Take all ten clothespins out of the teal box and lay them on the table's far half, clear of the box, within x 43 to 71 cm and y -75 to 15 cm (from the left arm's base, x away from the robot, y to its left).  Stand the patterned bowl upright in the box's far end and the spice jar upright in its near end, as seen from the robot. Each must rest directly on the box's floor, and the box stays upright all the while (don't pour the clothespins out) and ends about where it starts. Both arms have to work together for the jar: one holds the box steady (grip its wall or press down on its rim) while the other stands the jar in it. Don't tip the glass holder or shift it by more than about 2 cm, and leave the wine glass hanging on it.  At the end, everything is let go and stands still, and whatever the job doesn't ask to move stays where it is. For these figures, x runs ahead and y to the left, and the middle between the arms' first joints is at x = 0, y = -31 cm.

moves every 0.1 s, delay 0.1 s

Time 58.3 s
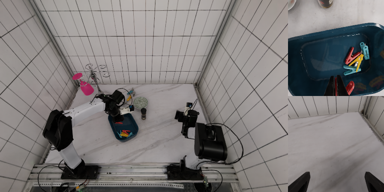C549 R574699387507545589599506489093 L464693366525597509532501405003

L499502499
L499502500
L499502499
L500502499
L500502499
L500502500
L499502500
L499502500
L500502499
L504502520504494499498
L508501540508488497498
L517496569515481492498
L523491592520476488498
L522489602522474485498
L521487603522473484498
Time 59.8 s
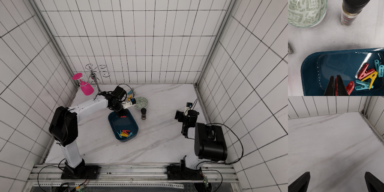C549 R574699387507545589599506489093 L470692386530592526548509413003

L517487602521473483498
L514487601520474482498
L509488601521474481498
L505488601521473479498
L500491601522473478498
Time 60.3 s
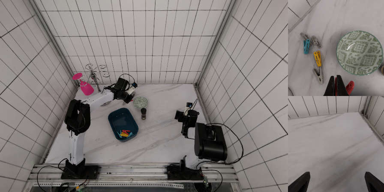C549 R574699387507545589599506489093 L477690423537574557575513435003

L497492600522473476498
L494500591520476477498
L492505582518480478498
L489518564513484484498
L487529549509487489498
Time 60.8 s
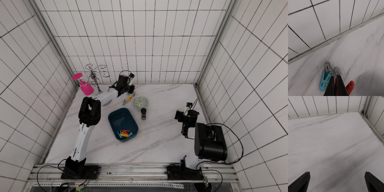C549 R574699387507545589599506489093 L477695451536556575589504454003

L489527531505490493498
L492521520504493496498
L495508514504494497514
L496497513505495497514
L496494513506495497511
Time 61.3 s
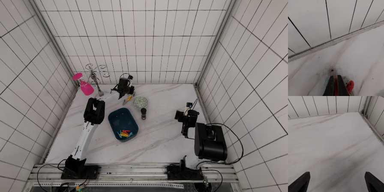C549 R574699387507545589599506489093 L475704455534555576591500459015

L496497512505496498500
L495500511504496498500
L495500510504496499500
L495502509503496499500
L495503506502497500500
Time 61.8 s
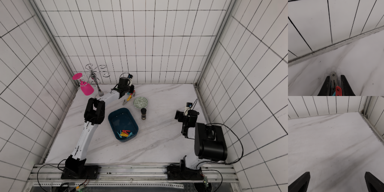C549 R574699387507545589599506489093 L475703458533552579592500461015

L496502504
L497500502
hold
hold
hold
